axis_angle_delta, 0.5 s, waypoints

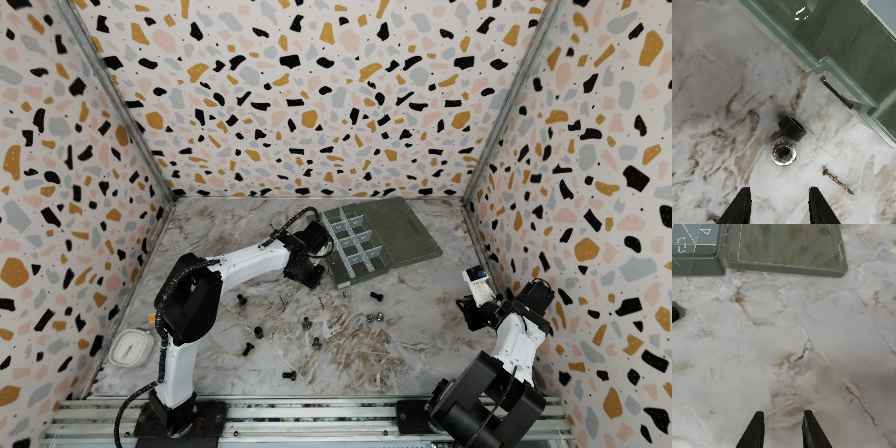R 246 -397 123, 68 24 -69, 33 -94 0, 25. L 349 18 65, 23 -12 -97, -47 -88 0, 35. Camera -131 -47 883, 65 -2 -76, -1 -100 1

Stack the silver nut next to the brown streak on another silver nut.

right position: 0.0 0.0 0.0; rotation: -0.72 -0.67 0.15 0.1; gripper: 2.4
left position: 0.6 -0.5 -4.8; rotation: -0.20 0.15 0.97 1.6; gripper: 3.6
